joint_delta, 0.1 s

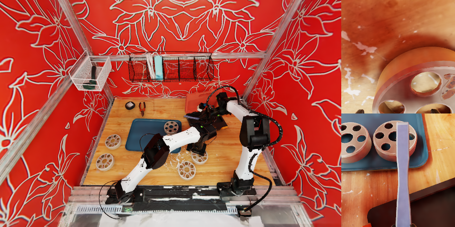R joints 2 112 88 -54 -47 -73, 402 -166 131, 12 75 -65, 99 -16 0, 12. L joints -64 137 121 -75 0 -38, 209 -109 42, 0 0 -100, -42 -91 0, 59. Camera -143 45 865, 64 -2 -77, -5 -100 -2

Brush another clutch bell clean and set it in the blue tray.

R500500500500500500488 L501496471529497499501
